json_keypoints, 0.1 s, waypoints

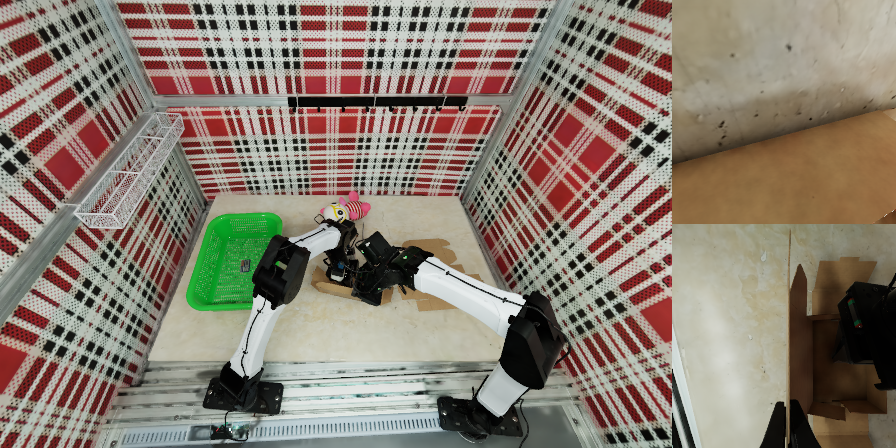R 253 26 139, 10 45 -89, 99 -16 2, 1. L 339 39 17, -27 -36 -89, -9 -91 40, 0. Camera -119 70 855, 66 3 -75, 7 -100 2
{"right": {"points": [240.9, -28.1, 245.4, 242.0, 27.9, 138.7, 263.1, 24.4, 139.2]}, "left": {"points": [371.6, 81.7, 123.9, 338.3, 29.5, 20.7, 340.1, 47.7, 12.8]}}

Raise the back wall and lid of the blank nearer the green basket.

{"right": {"points": [294.6, -40.6, 267.4, 290.9, 18.1, 162.2, 311.6, 15.3, 162.0]}, "left": {"points": [372.0, 79.8, 116.5, 340.5, 31.0, 11.1, 342.7, 49.5, 3.7]}}
